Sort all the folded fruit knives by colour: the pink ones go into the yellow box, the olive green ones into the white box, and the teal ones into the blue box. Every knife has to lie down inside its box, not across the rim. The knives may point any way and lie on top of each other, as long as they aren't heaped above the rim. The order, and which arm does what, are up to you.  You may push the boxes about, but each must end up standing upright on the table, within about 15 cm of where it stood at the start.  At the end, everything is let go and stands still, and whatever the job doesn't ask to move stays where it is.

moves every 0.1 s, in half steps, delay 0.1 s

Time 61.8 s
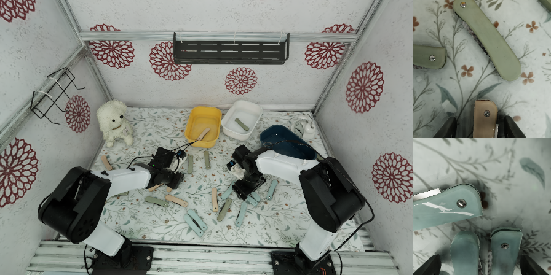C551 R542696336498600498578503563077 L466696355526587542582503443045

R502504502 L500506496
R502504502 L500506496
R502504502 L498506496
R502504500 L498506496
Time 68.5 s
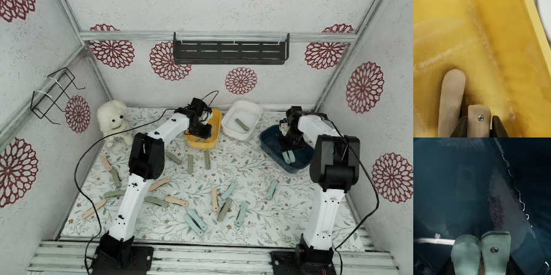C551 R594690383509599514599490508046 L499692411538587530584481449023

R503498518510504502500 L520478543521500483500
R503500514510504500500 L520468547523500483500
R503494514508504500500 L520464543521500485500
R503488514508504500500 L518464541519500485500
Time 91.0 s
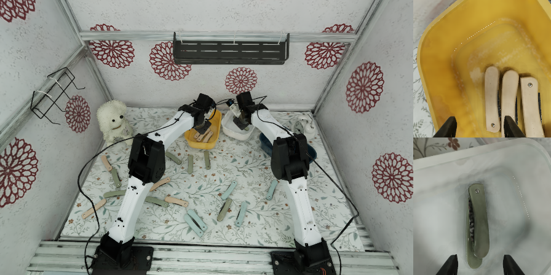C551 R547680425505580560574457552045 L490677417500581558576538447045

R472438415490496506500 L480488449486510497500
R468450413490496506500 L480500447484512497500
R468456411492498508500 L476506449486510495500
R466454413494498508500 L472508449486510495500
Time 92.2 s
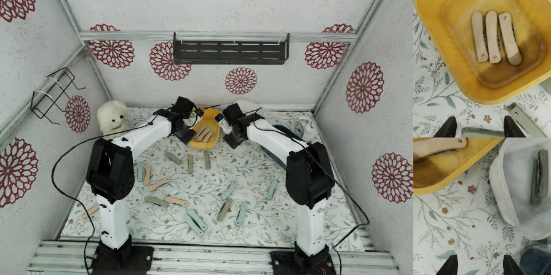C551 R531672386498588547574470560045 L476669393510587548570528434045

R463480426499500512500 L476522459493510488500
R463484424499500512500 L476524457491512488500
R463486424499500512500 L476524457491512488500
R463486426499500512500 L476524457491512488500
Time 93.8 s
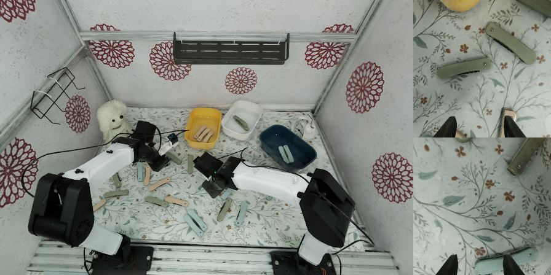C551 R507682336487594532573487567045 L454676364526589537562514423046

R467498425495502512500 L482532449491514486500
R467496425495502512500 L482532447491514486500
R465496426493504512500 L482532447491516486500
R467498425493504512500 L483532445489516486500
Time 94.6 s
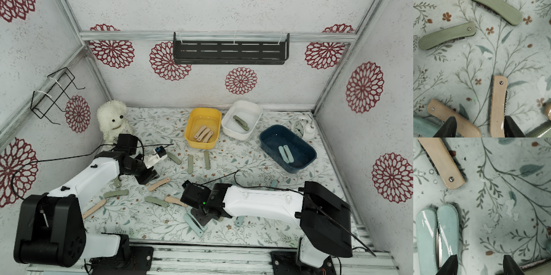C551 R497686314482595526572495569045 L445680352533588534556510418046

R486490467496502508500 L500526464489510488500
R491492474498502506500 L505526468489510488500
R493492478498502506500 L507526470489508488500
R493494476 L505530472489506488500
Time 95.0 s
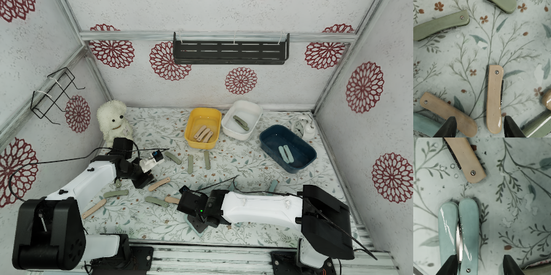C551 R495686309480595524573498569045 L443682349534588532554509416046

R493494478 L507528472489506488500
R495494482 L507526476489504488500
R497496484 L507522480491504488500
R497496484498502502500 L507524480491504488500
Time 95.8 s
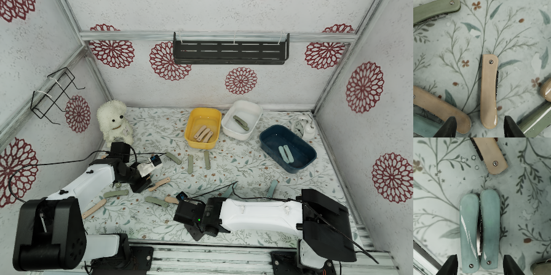C551 R492686303478595523573500569045 L441685346536589530553507415046

R502496500 L511514487494502490500
R502496500 L511514487492502490500
R502496500 L509512488492502490500
R502496500 L508510492494502492500
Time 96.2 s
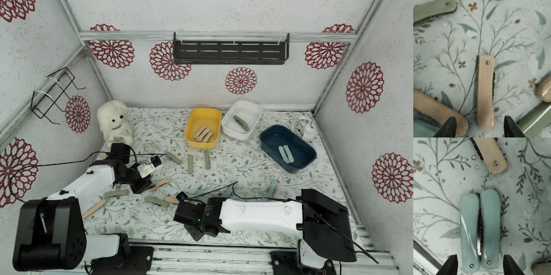C551 R492686303478595523573500568045 L442686346538588529552506415046

R502496500 L506510492494500496500
R502496500 L504508494
R502496500 L502504498
R502496500 L500502498
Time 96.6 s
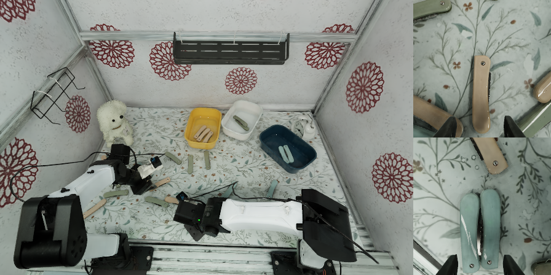C551 R492686303478595523573500568045 L442687345540587527552503415046

hold
hold
R500496500
R500496500
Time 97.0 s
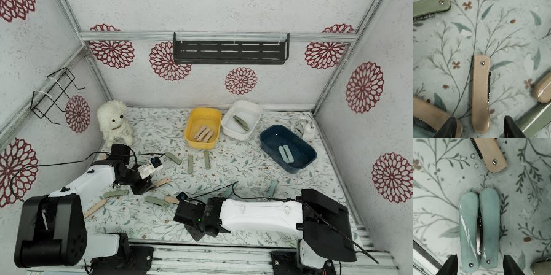C551 R492687303478595523573500568045 L442687345540588527552502415046

R500496500
R494512506500498502528 L508516506
R488526509500498502528 L514528509
R485536513500500502515 L517536513
R486542509 L513530515
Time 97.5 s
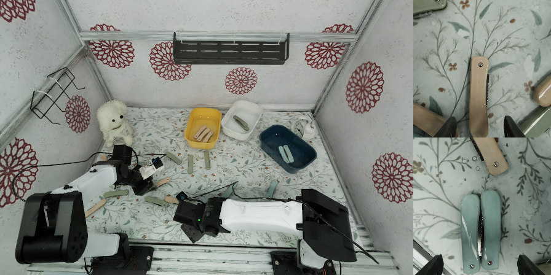C551 R492686303477595523573501568073 L443689345541588526552501414046

R492548508 L509522522506498502500
R496546508 L507516522506498502500
R496544508 L507518518506498502500
R498542508 L507516516504498504500
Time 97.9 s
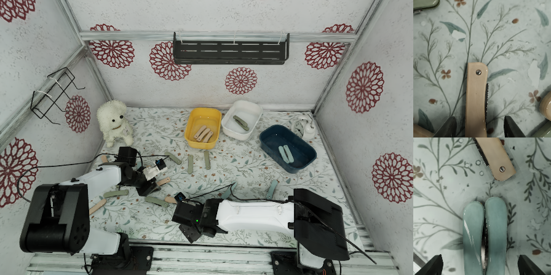C551 R490690304476594524573501569073 L446694346541588525552500414046

R498542508 L507518514
R498542508 L505516516504498504500
R498540508 L501514514504496504500
R502534506 L498510510504496504500
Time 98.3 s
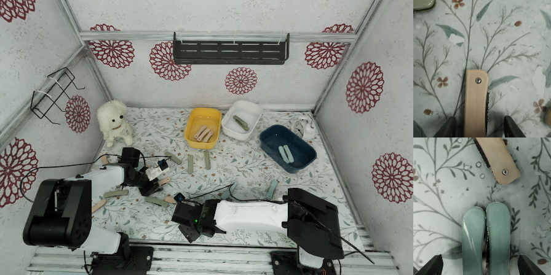C551 R489692305476594524573501569073 L447696347542587525551500414046

R504530504 L496506508
R504526502 L496506506
R506526502 L496506504
R506526502 L496506504
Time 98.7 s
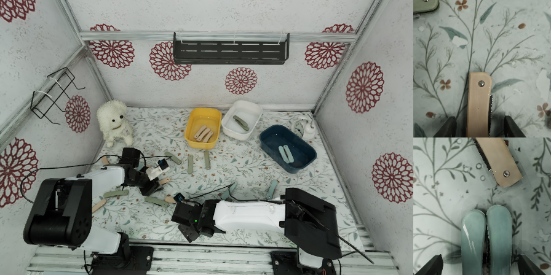C551 R488693305476594524573501569073 L448696348542587527552501415046

R506524502 L496506502
R502514502 L496506500
R500504500 L498506498
R502504500 L498506496
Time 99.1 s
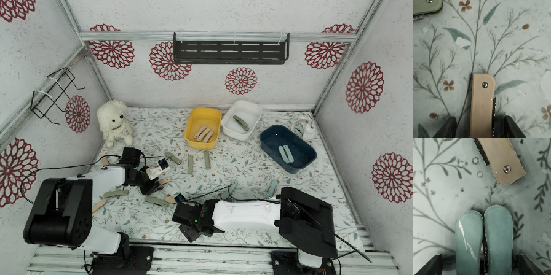C551 R489696305477595523573501569073 L447696349541587528553503415046

R502504500 L498506496
R502504500 L498504496
R502504500 L498506496
R504504500 L498504496
R502504500 L498504496
R502504500 L500504496
R502504500 L500504496
R502504500 L500504496
R502504500500500498495 L500504496498502500495
R502504500500500498495 L500504496498502500495
R504502500502500498495 L500504496498502500495
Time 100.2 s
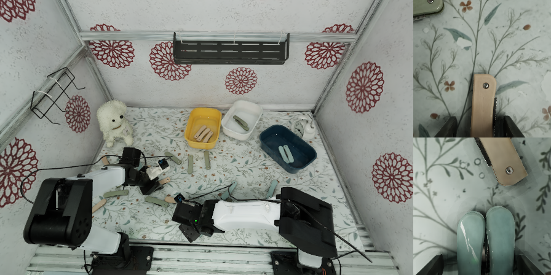C551 R489696305476594523572502569072 L447696349541587528553503415044

R506502500502500496495 L500502494498500500495
R506502500502500496495 L498502494498500500495
R506502500500500496495 L498502494496500502495
R506502500500500496495 L498502494496500502495
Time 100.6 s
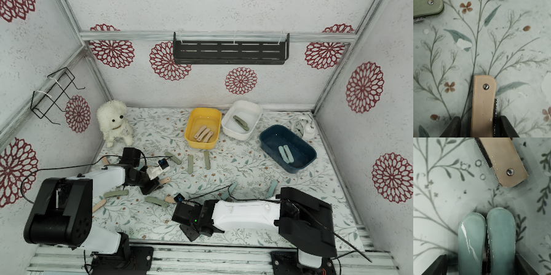C551 R488696306476594523572502569064 L448696349541587528553503415036

R506502500500500496495 L498502494498500502495
R506502500500500496495 L498502496498500502495
R508502500500500496495 L498502496498500500495
R506502500500500496495 L498502496498500500495
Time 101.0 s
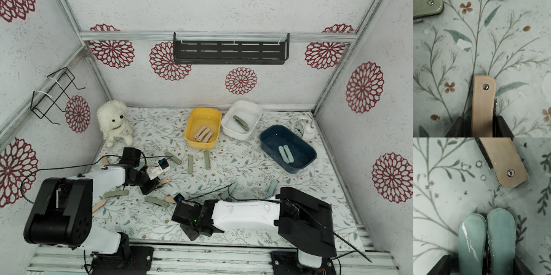C551 R488696306476594523572502569057 L448696349541587528553503415029

R506502500500500498495 L498502496498500502495
R506502500500500498495 L498502496498500502495
R506500500502500498495 L498502496498500500495
R506502500500500498495 L498502496498500502495
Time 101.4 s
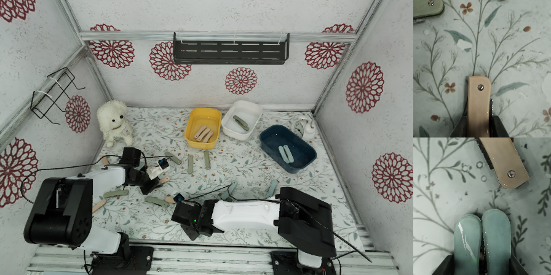C551 R488696306476594523572502569050 L448696349541587529553503415023

R506500500500500498495 L498502496498500500495
R506500500500500498495 L498502494498500500495
R506500500500500498495 L498502496498500500508
R508484498500500498495 L498490494498500500506
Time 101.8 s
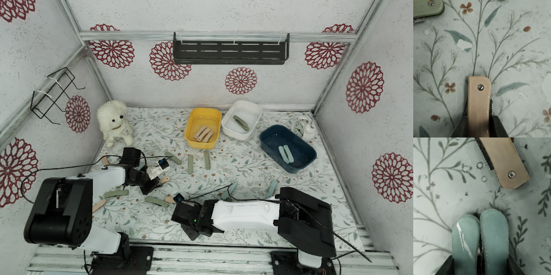C551 R488696306476594523572502569047 L448696349541587529553503415022

R510466496500500498506 L496478494
R522444505500504498500 L496458496
R533424515498508502500 L498438500498498502500
R542416534498512508500 L507424516502496500500
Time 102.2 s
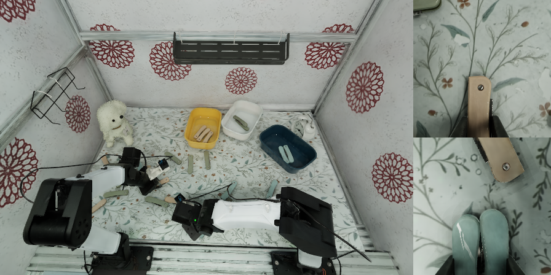C551 R491695305481596522573499569046 L447696347539589525553500415022

R538410550499512516500 L516410539510494498500
R537420556499512520500 L529408559514492493500
R538434552499508518500 L537412564516492493500
R538444550497508518500 L541420566514490491500
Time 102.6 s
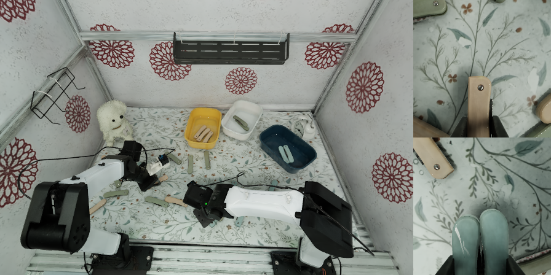C551 R502688314485596522579499561046 L447689348536591522555499416022

R536446550499506520500 L541430568514490491500
R534444555499506522500 L543438570512488491500
R532442555501506524500 L545440572512488491500
R531442557501504524500 L547440576514488491500
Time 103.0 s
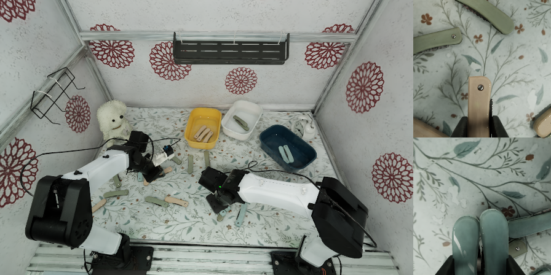C551 R513686323486597519584501554046 L452683355534591524557500418022

R531444557503504522500 L550438580514488491500
R531444557503504522500 L550440578514488491500
R531442559505504522500 L550442578516488489500
R527438563507504522500 L549444576516488489500
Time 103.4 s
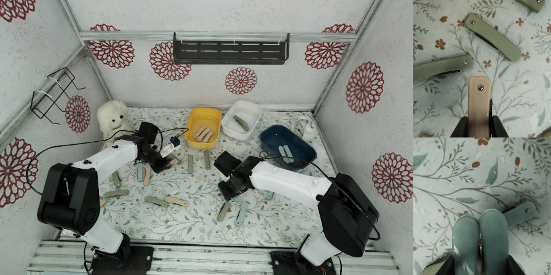C551 R524684332486598517588504547046 L458680363532592525561500421022

R525432569509504524500 L552444578514488489500
R523430573511504524500 L554442580516488489500
R525432573509504524500 L556442580516488489500
R527438571509504520500 L553444576516488489500
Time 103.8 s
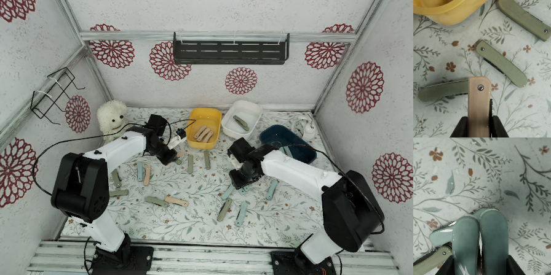C551 R534681341485598516591508540046 L464679371530592526564501423022

R527444571507504520500 L553444576514488489500
R529450571507504518500 L553446576513488487500
R531450573507504518500 L553446576513490487500
R533448573509504516500 L555448574513490487500
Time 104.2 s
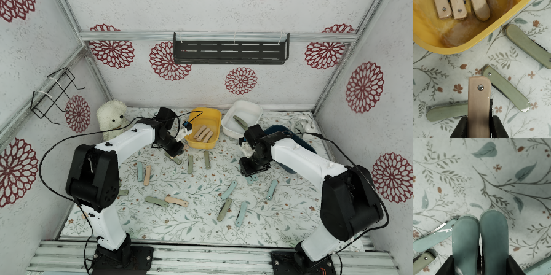C551 R543678350483597515594511533046 L470677379528592528568502427022

R533446575509504516500 L555448574514490489500
R535448572509504516500 L557448573514490489500
R535448574509506516500 L557450571516490489500
R537450572509506516500 L555452572513490487500
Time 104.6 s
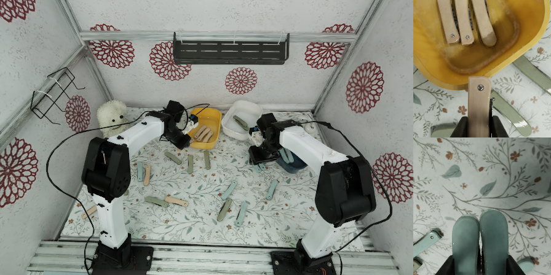C551 R553675360482597514595514526046 L476676387526592530571503429022

R537448572509506516500 L555454570513490487500
R537448572509506514500 L555456572513488487500
R539448572509506514500 L555458570513488487500
R539450570509506514500 L557462567513490487500
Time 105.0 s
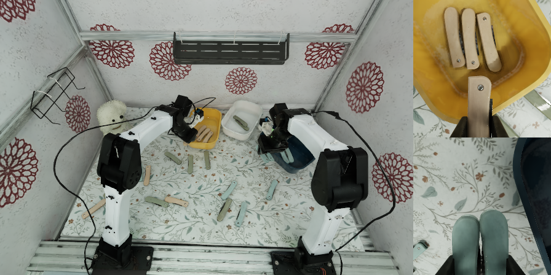C551 R562673369481597513597516520046 L481676394525592531573503432022

R541450568507508514500 L557464567511490487500
R541454568507508512500 L555470566511490487500
R541458568507508512500 L553474566512490489500
R541474564507508512500 L549482560512490489500
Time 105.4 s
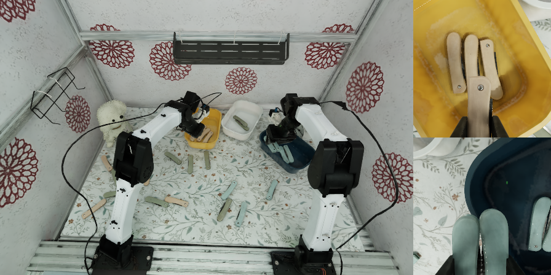C551 R572671380480597513597518513046 L488677403524591533576503435022

R541488562507508512500 L549488558512490489500
R530510553507508512500 L544498550511490487500
R522524547507510512500 L542502546511490487500
R506532536509508512500 L536504540511490487500
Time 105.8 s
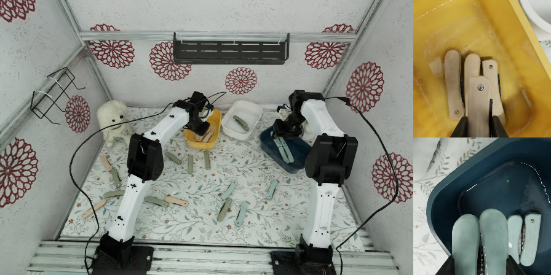C551 R582675389480597511598520505046 L493683409522592534579504439022

R496528536513508511500 L534498541515492487500
R492520536516508509500 L532488537517492485500
R490502537516508509500 L530472539519494485500
R490498539518508509500 L528474535517496485500
